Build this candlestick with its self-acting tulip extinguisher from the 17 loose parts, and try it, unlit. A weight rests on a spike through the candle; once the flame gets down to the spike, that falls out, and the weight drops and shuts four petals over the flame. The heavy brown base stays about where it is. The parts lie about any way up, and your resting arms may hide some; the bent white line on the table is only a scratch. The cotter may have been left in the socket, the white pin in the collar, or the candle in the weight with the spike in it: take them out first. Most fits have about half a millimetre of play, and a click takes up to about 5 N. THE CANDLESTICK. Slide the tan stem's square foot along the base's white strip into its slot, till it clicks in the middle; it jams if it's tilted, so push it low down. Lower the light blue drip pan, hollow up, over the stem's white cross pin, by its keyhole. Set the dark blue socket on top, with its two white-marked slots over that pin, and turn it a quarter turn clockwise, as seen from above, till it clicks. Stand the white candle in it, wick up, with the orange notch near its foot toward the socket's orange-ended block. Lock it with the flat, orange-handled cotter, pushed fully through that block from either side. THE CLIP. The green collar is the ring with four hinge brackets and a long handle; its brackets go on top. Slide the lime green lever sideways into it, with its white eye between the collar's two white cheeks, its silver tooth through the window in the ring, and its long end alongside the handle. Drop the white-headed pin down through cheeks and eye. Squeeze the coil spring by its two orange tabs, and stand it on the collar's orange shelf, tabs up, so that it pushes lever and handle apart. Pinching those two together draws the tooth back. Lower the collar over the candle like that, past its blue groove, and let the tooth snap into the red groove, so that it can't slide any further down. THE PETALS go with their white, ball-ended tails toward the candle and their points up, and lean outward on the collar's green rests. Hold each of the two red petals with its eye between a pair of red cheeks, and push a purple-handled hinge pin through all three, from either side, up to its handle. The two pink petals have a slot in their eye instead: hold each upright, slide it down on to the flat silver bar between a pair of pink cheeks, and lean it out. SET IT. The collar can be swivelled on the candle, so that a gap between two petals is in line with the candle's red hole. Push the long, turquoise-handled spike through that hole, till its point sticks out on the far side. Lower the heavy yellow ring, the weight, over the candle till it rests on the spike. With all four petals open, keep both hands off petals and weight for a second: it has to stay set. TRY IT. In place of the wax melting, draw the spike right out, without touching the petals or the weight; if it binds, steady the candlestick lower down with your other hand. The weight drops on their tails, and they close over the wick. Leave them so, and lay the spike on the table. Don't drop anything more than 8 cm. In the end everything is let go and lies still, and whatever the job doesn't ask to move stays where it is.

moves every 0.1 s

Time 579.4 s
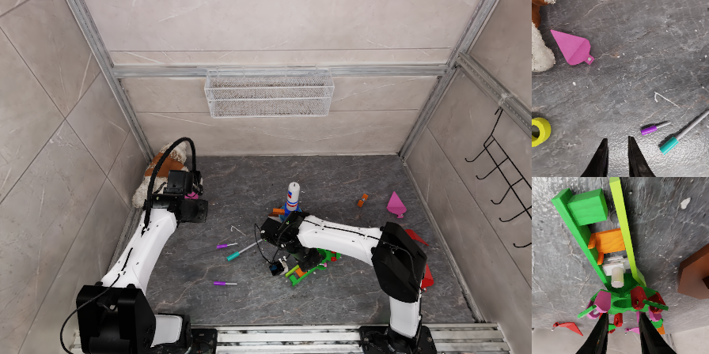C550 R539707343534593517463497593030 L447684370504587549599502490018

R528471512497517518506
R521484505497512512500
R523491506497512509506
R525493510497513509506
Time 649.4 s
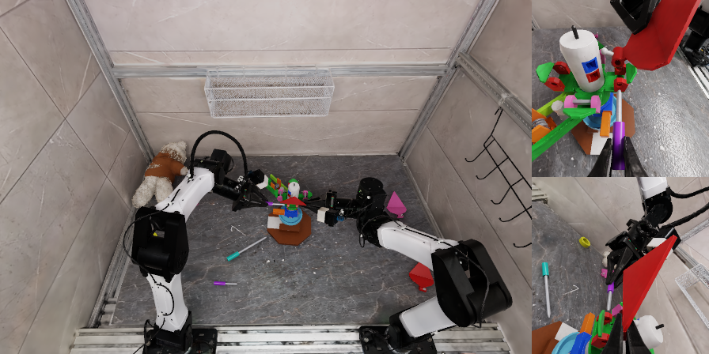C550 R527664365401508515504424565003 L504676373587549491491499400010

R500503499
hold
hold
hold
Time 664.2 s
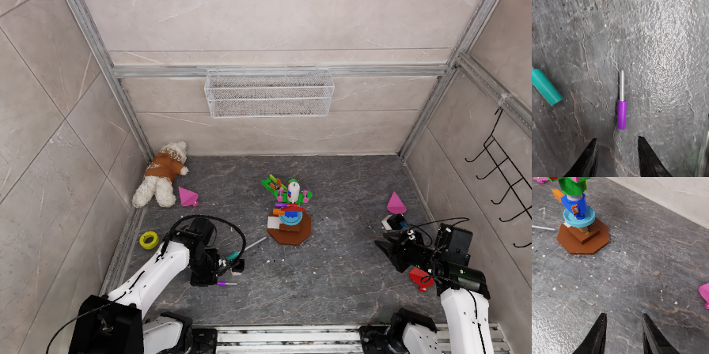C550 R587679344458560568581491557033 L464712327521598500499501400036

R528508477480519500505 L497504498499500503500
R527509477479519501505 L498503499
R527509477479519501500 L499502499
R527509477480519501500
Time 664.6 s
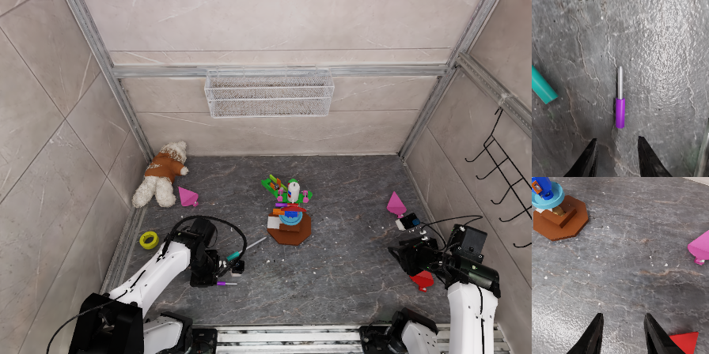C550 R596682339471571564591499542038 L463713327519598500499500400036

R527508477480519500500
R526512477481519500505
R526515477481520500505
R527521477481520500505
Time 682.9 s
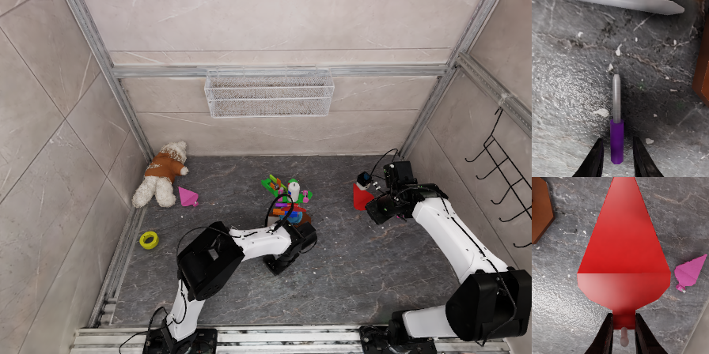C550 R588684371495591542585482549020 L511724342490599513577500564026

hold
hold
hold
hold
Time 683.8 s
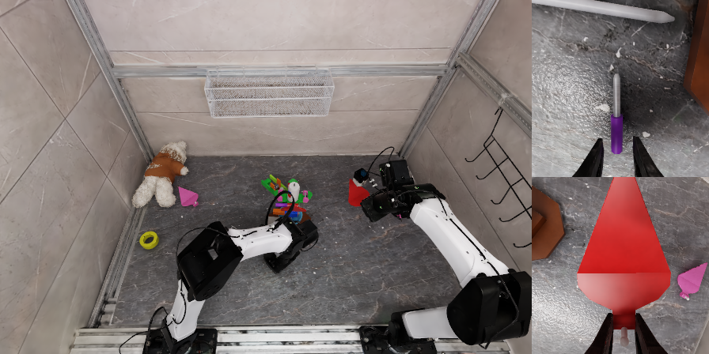C550 R582680373490587548587484546020 L511720342488598514577500564026

R465475516512505517490 L506454492509511495500
R465476517512505518490 L506449493512513493500
R463475517512505518490 L503449494513515493500
R465476516512504517490 L500456495512514495500
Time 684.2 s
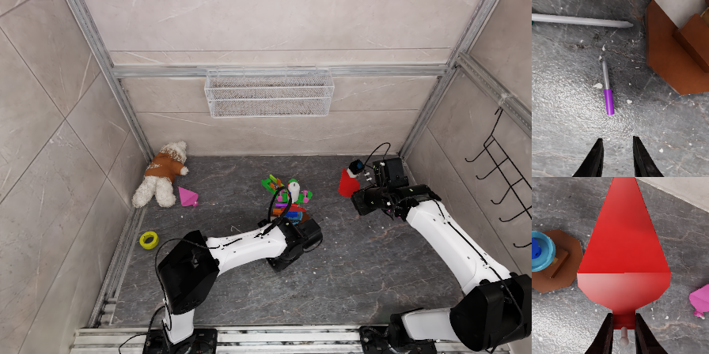C550 R572674378481580558591492541020 L514705340498597526583488554026

R464474516513504518490 L496457496512515495500
R463473517513505519490 L493457498513516495500
R466476516512504517490 L491462499512514495500
R465477516512504517490 L491458504513515493500
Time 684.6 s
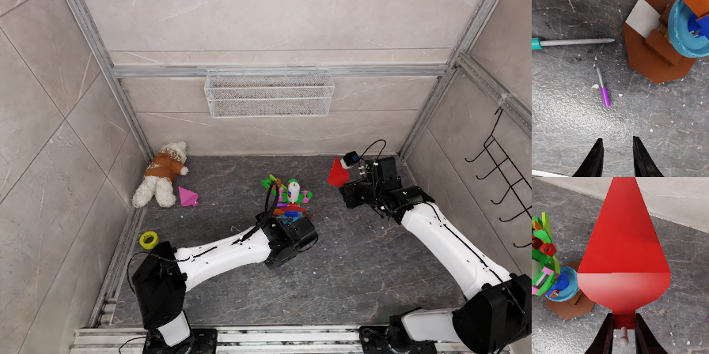C550 R562667382472569567592501538020 L512693340506593536588478542026

R466477517512505518490 L491457507514516492500
R469480515511505516490 L492462508513515493500
R480488511507504512490 L494459513514516492500
R491497508504504507490 L496457517515517491500
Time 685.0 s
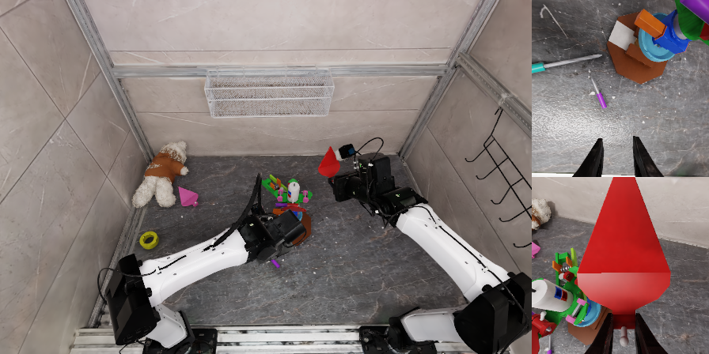C550 R553659385465557574592510537020 L508682342516588544591469528026

R498504506501503504490 L498463515514516492500
R498507504 L501460514514518491500
R498509502 L504458514515520491500
R499509502 L506463513513518491500
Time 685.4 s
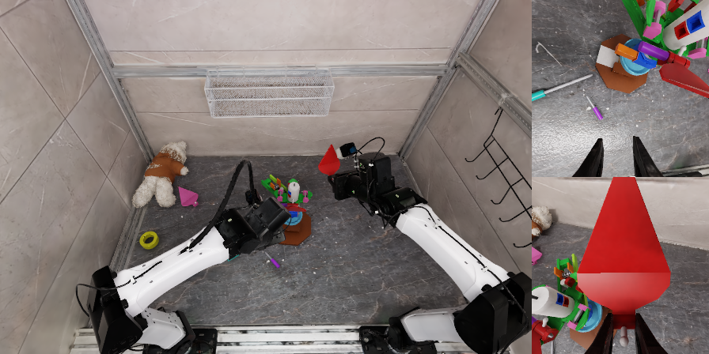C550 R553659385464556575593511535020 L505672347526582551592463513026

R499509502 L509457515515520490500
R499505502 L514451516516523489500
R499503502 L516454514515520489500
R499503501 L522448517516522488496
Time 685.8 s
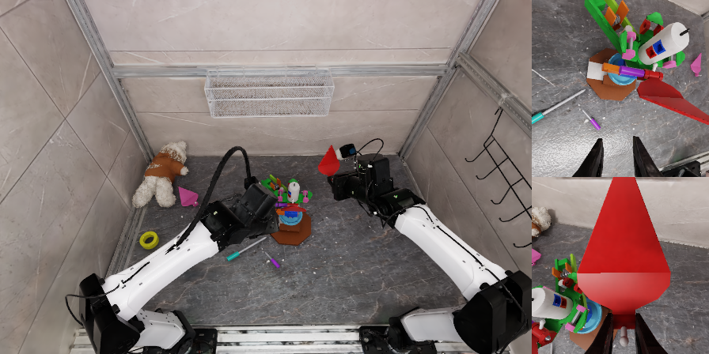C550 R553660386465556575593512535020 L504666352534578552592460499026

R499503500 L527446518517525488500
R499502499 L525453515515522489500
L531458520516523489500
L536464521517526491500
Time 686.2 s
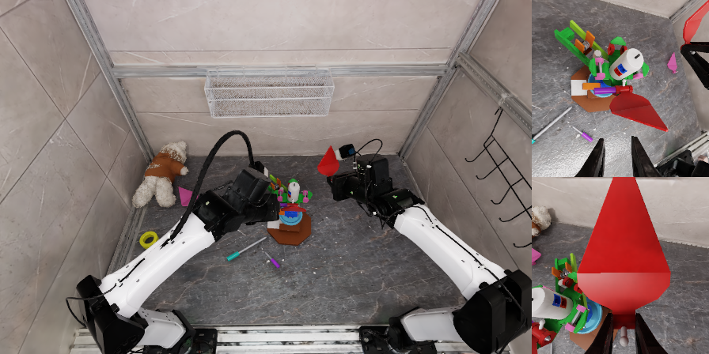C550 R553660386465556575593512535020 L509656358548570552587456478024

L544464527519528491500
L546463530521529490500
L538466520518524490500
L536466520520524490500
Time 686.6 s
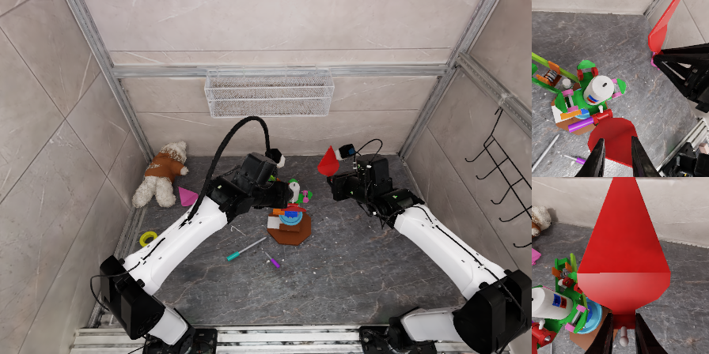C550 R553660386465556575593512535020 L519654366560565547580457458024

L537464521522525489500
L540464529524527488500
L540466533526528488500
L536470532525527487500
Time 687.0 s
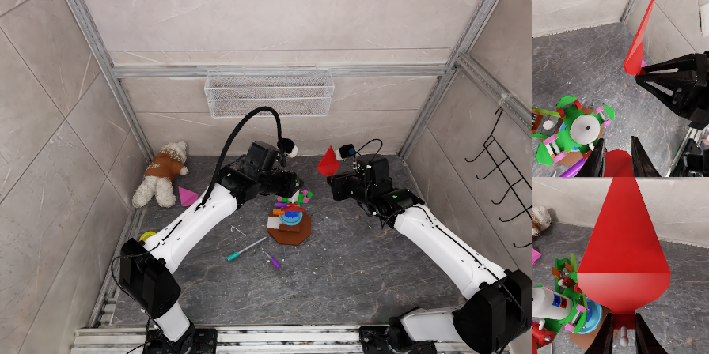C550 R553660386465556575593512535020 L527652376571557541568460438024

L532470528523525487500
L527470522521523487500
L523468514519519488500
L519470510518517489500
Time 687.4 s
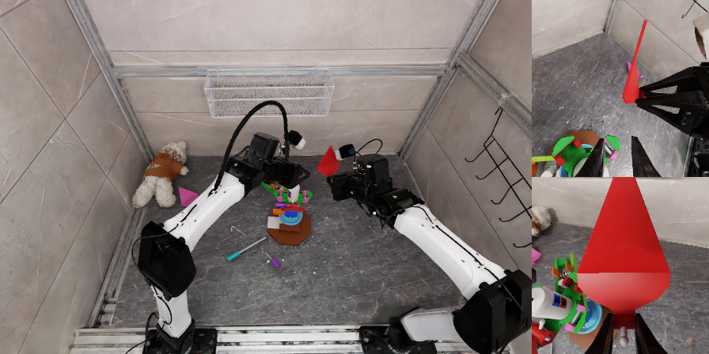C550 R553660386465556575593512535020 L533653385580550534555463426024

L516471508517515489500
L514473509516514490500
L512476509514512490500
L511476507514511491500
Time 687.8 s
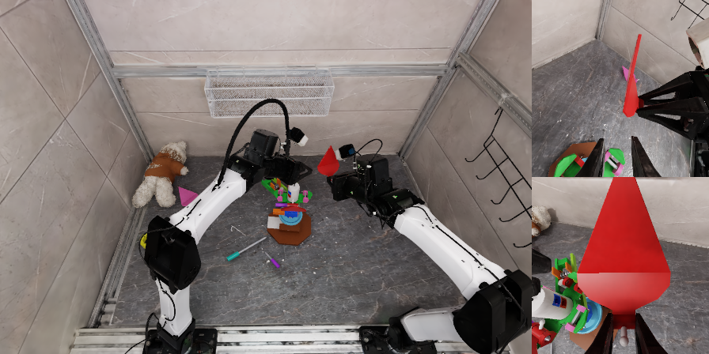C550 R553660386465556575593512535020 L535652388583546531549465420024

L511477506514511491500
L511476506514511491500
L510476506513510491500
L509476504512509492500
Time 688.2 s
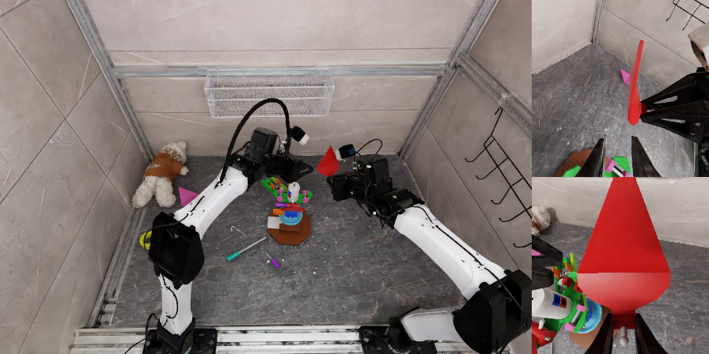C550 R553661386465556575593512535020 L536653390586543528544466417024

L508476501511508492500
L507475499511507493500
L507476498510506493500
L506476499510506493500
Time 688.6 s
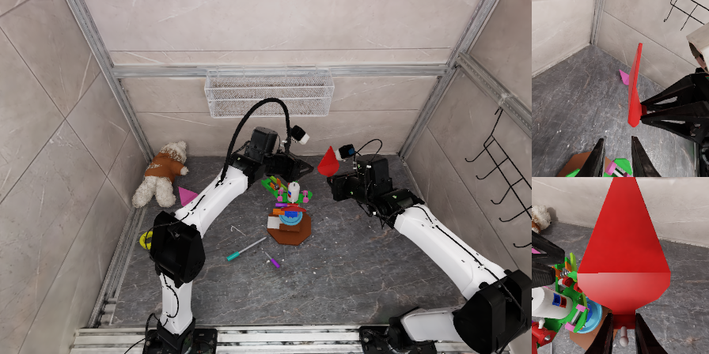C550 R553661386465556575593512535020 L536653390586542528543467416024

L506476499510506493500
L505478499509505494500
L504482500507503495500
L502488500505501497500
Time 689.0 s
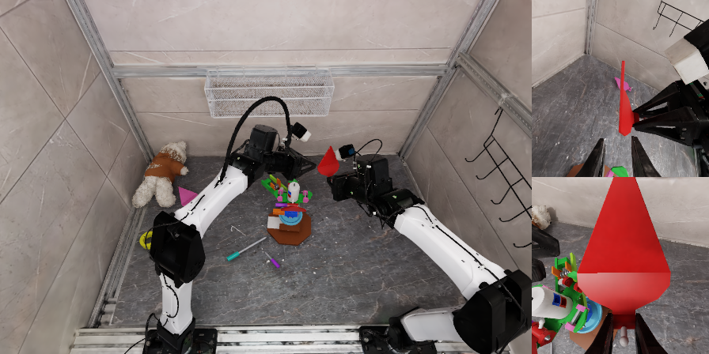C550 R553661386465556575593512535020 L538648390590536526537471412024

L501493500503500498500
L500496500
hold
hold
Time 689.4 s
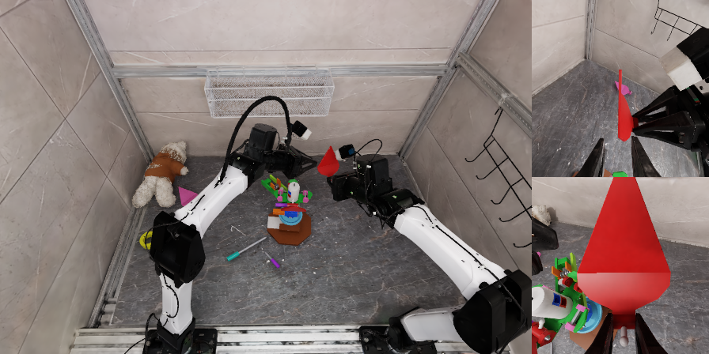C550 R553661386465556575593512535020 L538647391590534527537472411024

L499501499
L499501498
L499501499
L499501499
L498501499
L498501499
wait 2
L499498499
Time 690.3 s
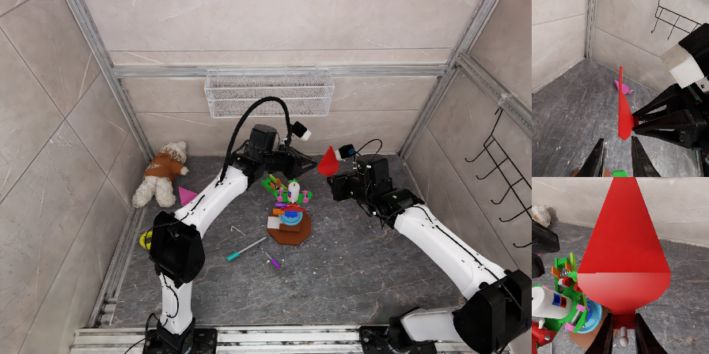C550 R553661386465556575593512535020 L538647390590534526537472411024

L499498499
hold
hold
L500502501
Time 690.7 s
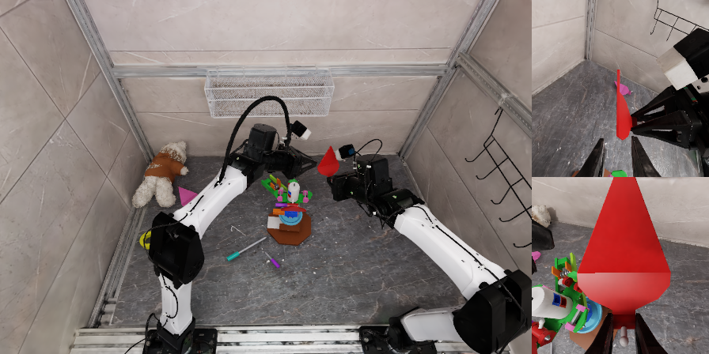C550 R553661386465556575593512535020 L538646390590534527537472411024

L500503501
L507504502
L514506503500501501500
L519507506
L522508508
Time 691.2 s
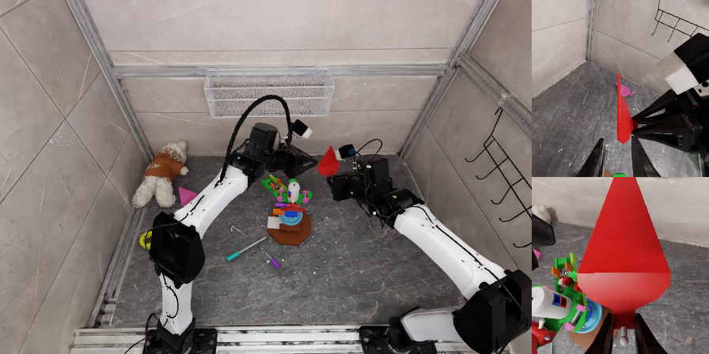C550 R553661386465556575593512535020 L539645391590533528537474411024

L520512508
L518516508
L517515509
L517512508
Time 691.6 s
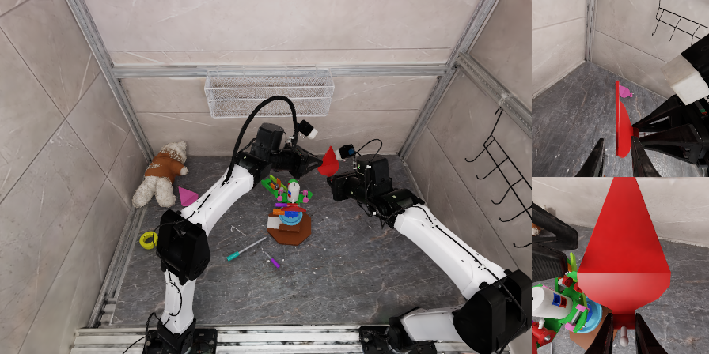C550 R553661386465556575593512535020 L543647392590534528537474411024

L515511507
L514511506
L514511507
L516512508
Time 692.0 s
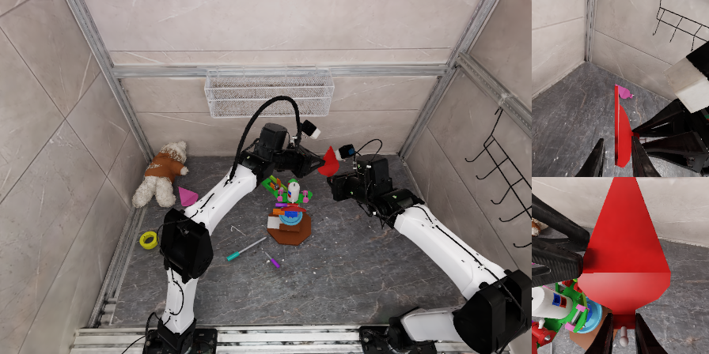C550 R553661386465556575593512535020 L545647393590534528537474411024

L516513507
L514512506
L511511505
L509509506
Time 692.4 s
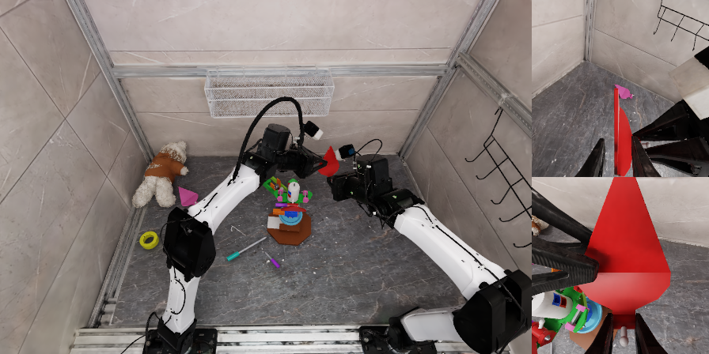C550 R553661386465556575593512535020 L546648393590534527537473411024

L509508505
L509508505
L509508505
L507508504
L505506502
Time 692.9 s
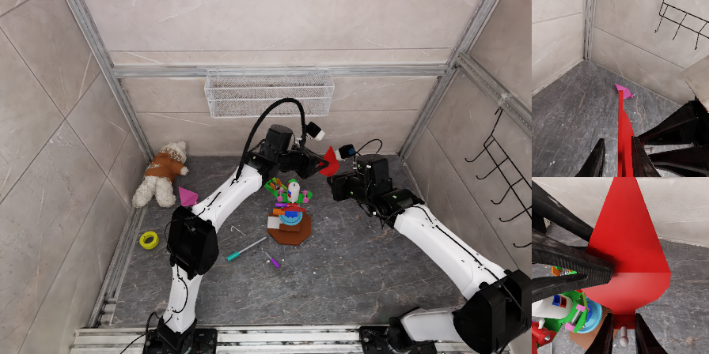C550 R553661386465556575593512535020 L548651394590535527537473411024

L502501501
L501497501
L500496501
L500497501
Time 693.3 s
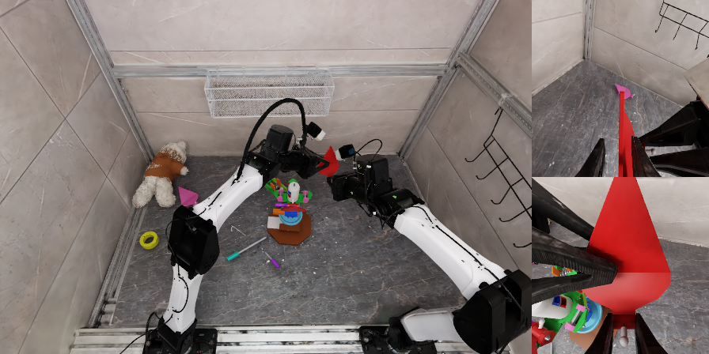C550 R553661386465556575593512535020 L549651394590535527537473411024

hold
hold
hold
L500501500500500500477
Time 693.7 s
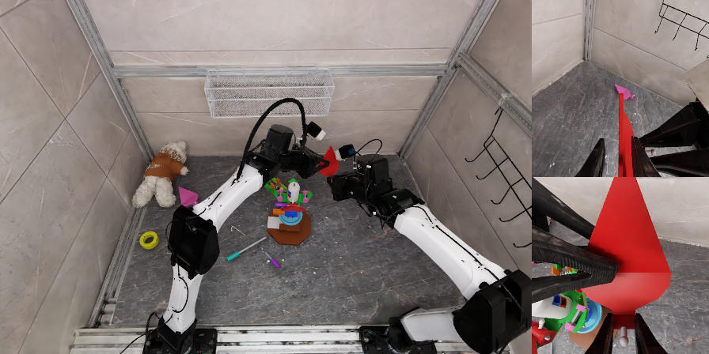C550 R553661386465556575593512535020 L549650394590534527537473411016

L500501500500500500477
L500501500500500501492
hold
hold
hold
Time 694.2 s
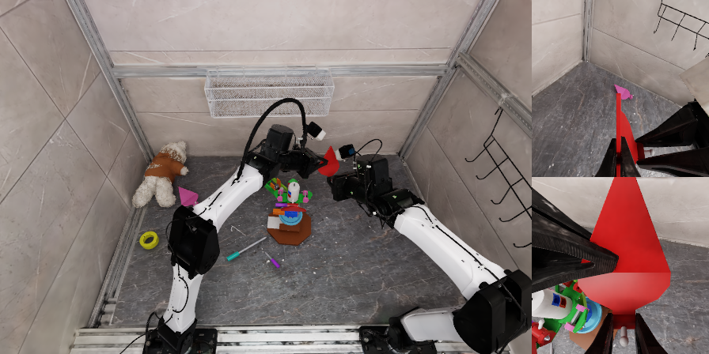C550 R553661386465556575593512535020 L549650394590534526536473411002

R500500500500500500516
R500500500500500500516
R500500500500500500513
L499501498
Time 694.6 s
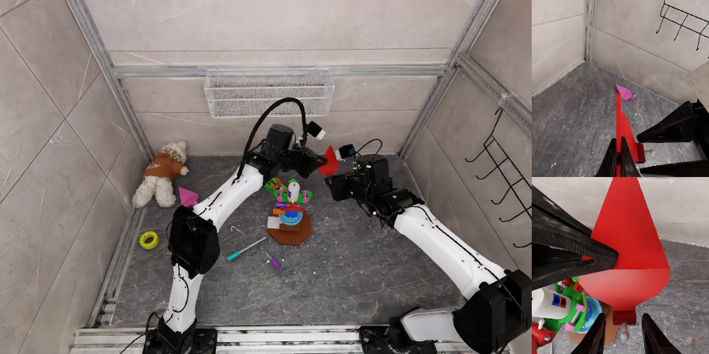C550 R553661386465556575593512535034 L549650395590535528538474411002

L500501498
hold
hold
hold
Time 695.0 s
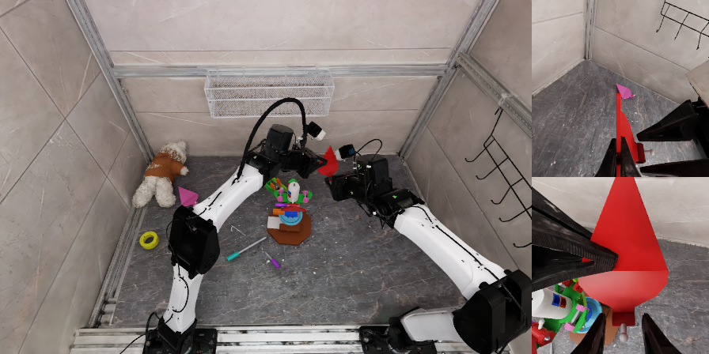C550 R553661386465556575593512535034 L549651394589535527538473411002

hold
R504495494
R507491488
R509486476
R511481465501498500500
R504494459500495501500
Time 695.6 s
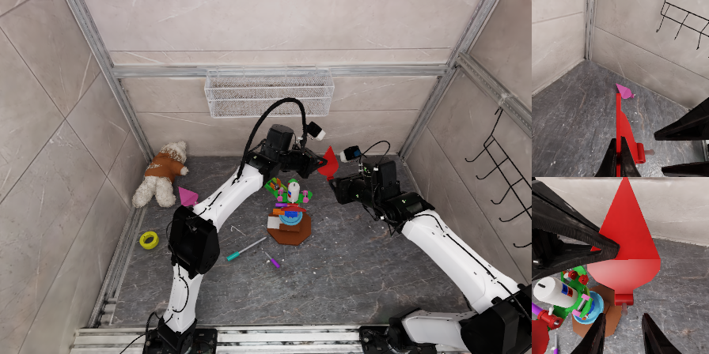C550 R555656380464555576593512535034 L549651394589535527538473411002

R497511458498491501500
R489527459495489500500
R490523472495491500500
R488519473497490501500 L494500507505502500499
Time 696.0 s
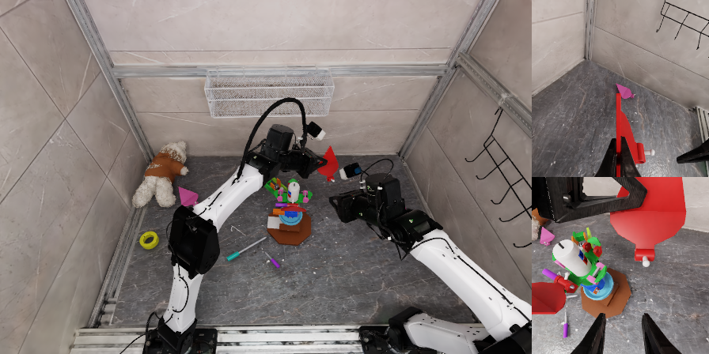C550 R554663369459558570590514541034 L549651394589535527537473411002

R488518471499489502500 L488501515509502501499
R485522465499488503500 L483502522513502502499
R487512475500490503500 L486502520511502501499
R484511479502491503500 L484502518511504501499
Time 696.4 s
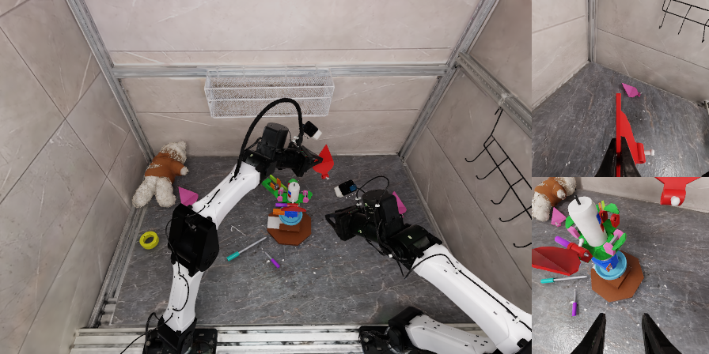C550 R551671359453561564586516548034 L546651398589535528536480409002

R481514481503492503500 L484501513512507501499
R478523475503491502500 L482499512514509501499
R485513484503494503500 L487499508511507501499
R484510490505497503500 L486501504510509501499
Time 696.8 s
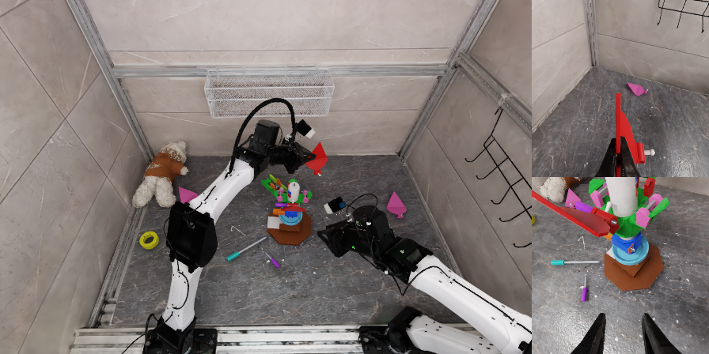C550 R545680351447563557580516557034 L541651401591533526531491405002

R480512493506499503500 L486502499509511501499
R474520489507499502500 L484503497509513501499
R483513495505501502500 L488503497506510501499
R484513499506503502500 L486504496506511500499
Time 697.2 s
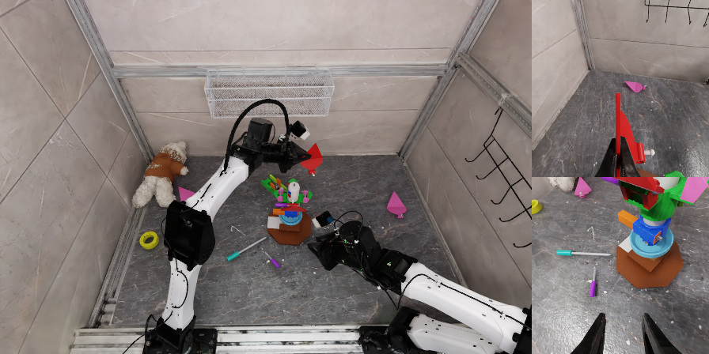C550 R538688346445561556577513562034 L537651401593532520521500402002

R481513500507503502500 L485504494506512499499
R475523494507502501500 L483504492507514498499
R482516498505503501500 L486505494504511499499
R483513500506504503500 L484506493504511498499
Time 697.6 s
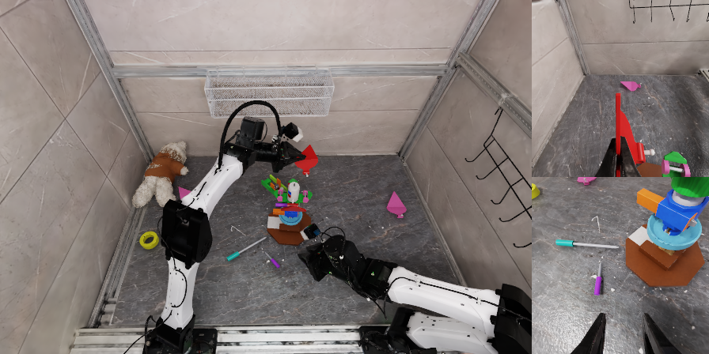C550 R531697342446562557576508564034 L532650400595529512511507401002

R480511501508504504500 L482507492505512498499
R474520495507502503500 L479507490506513497499
R482514497506502502500 L483507492504510498499
R483510500506503504500 L485514493502509498499
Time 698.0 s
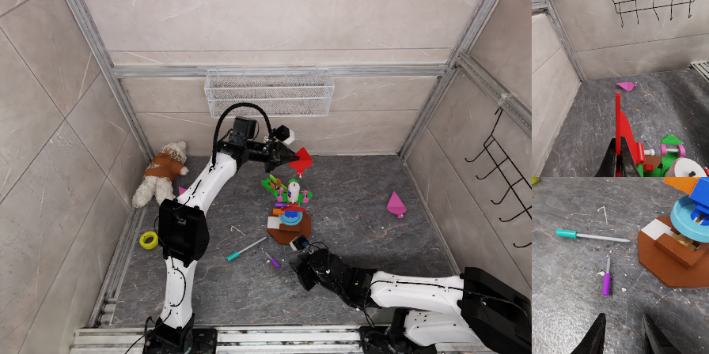C550 R525705338446562557575504566034 L528650398596526506502514401002

R482506501507504505500 L488519492501508498499
R481511498506503504500 L488523492500508498499
R485512498505503503500 L489523493499506498499
R488507501504503504500 L490516495500505498499
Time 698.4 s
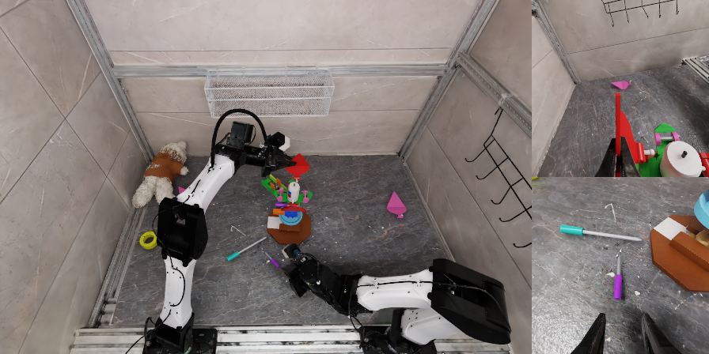C550 R519711336446559559574501567034 L526655396597525500496517402002

R490503505504503504500 L491512497500504498499
R492503507503503504500 L494506498500503498499
R494502508503503504500 L496506497
R494501507502503504500 L496507498
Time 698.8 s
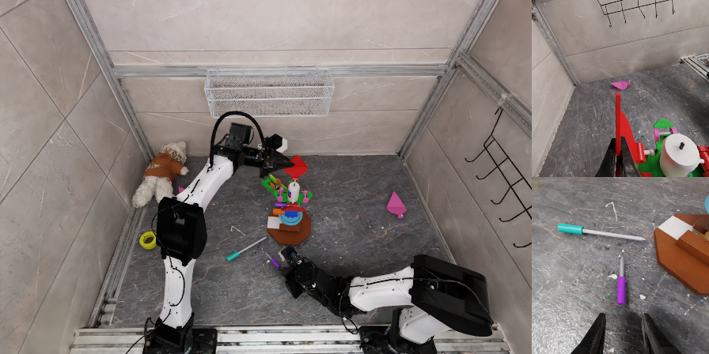C550 R517714337446558561575500566034 L525655396597523499494519402002

R494501507502503503500 L496507498
R494501507502502503500 L496507499
R493501507502502503500 L496506499
R494497507502502504500 L497504500
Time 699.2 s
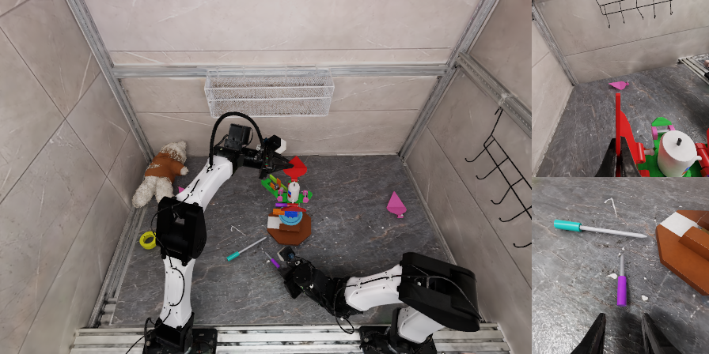C550 R516717337447558561575500566034 L524656396597523497493518402002

R494494506502502504500 L499504500
R495492506502502504500
R496493506502502503500
R497493506502502503500
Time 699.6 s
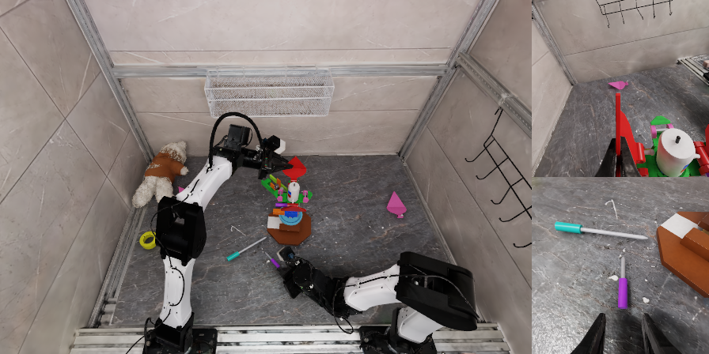C550 R516716337446557561575500566034 L524656395597523497493517402002

R497494505501502502500
R497495505
R498496504
R500499502
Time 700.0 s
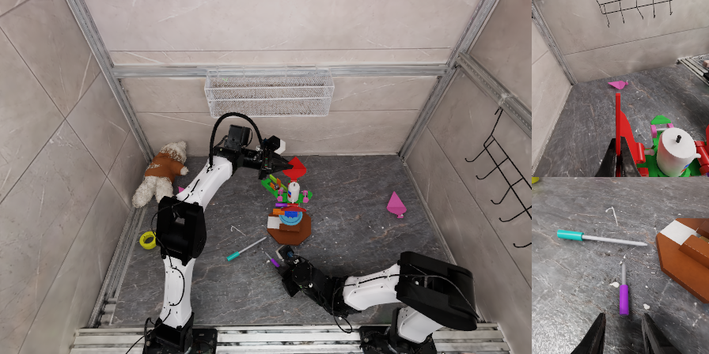C550 R514715338445556562576501565034 L524657396597523497493517402002

hold
hold
R498508504
R495513507
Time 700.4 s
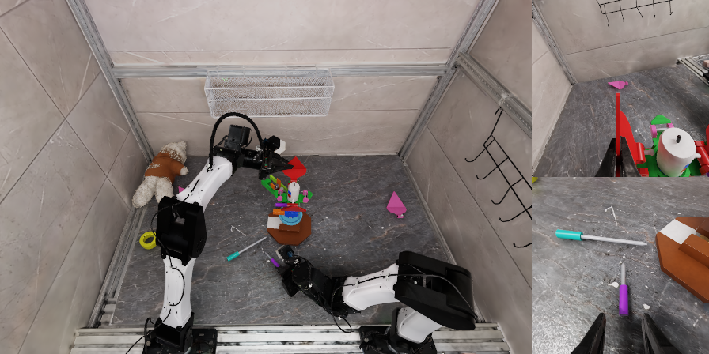C550 R514716339446556563576501565034 L524657396597523497493517402002

R493515509
R493510509
R491504508501499503500
R491502507501498503500
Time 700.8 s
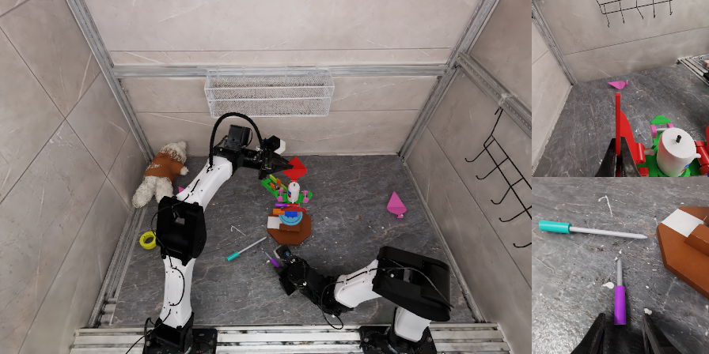C550 R513721341448557563577500563034 L524657396597523497493517402002

R493500504501498503500
R494501503501497502500
R493502503501497501500
R493505503
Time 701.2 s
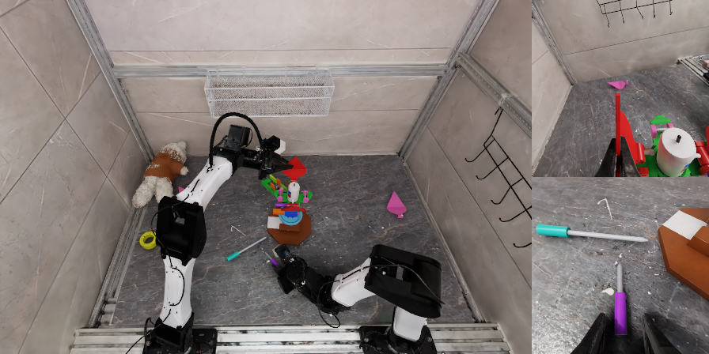C550 R512722343447556564578501563034 L524657396597523497493517402002

R494505503
R495503502500497501500
R497500501
R497499500500497501500
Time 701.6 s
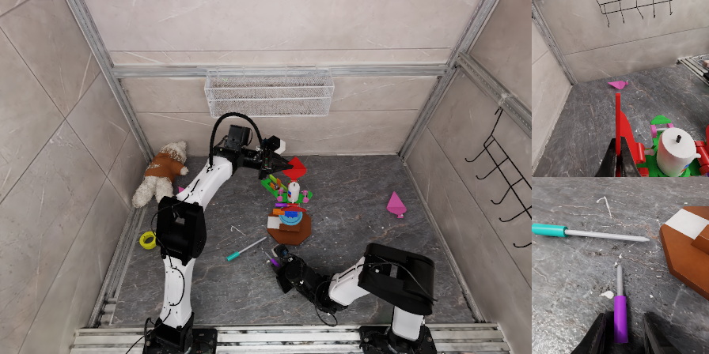C550 R511723343447556564578501563034 L524657396597523497493517402002

R497499499500497500500
R497499499500497500500
R498500499
hold
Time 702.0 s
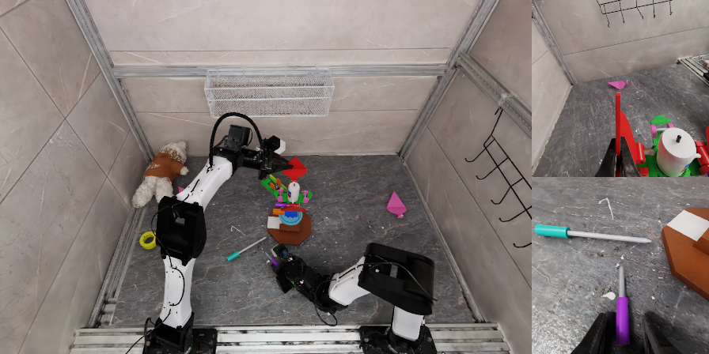C550 R511723343446556563577502564034 L524657396597523497493517402002

hold
hold
hold
hold
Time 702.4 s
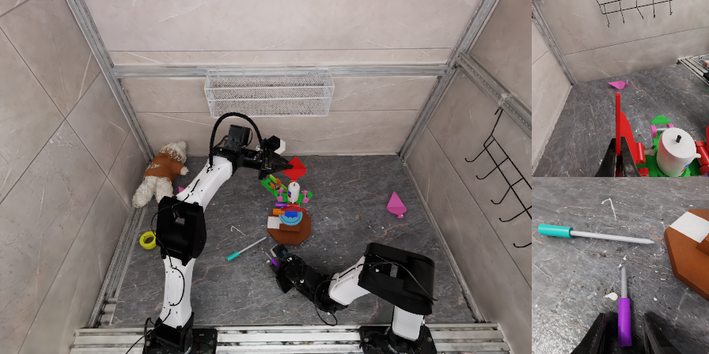C550 R510723343445556563576502565034 L524657396597523497493517402002

hold
R501500500500500500466
R501500500500500500466
R501500500500500500486
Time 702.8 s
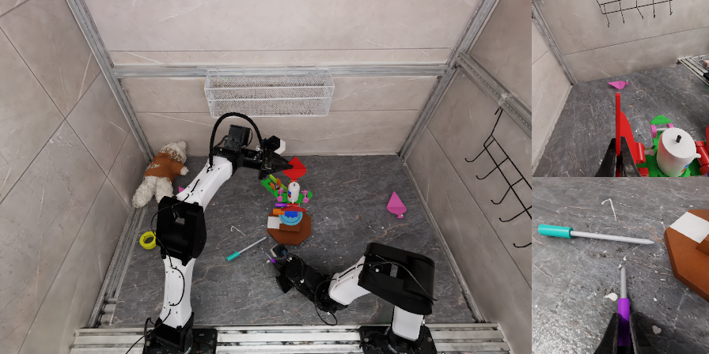C550 R510723343445556563576502565010 L524657396597523497493517402002

R501501500500500500491
R501501500500500500491
R501501499500500500491
hold
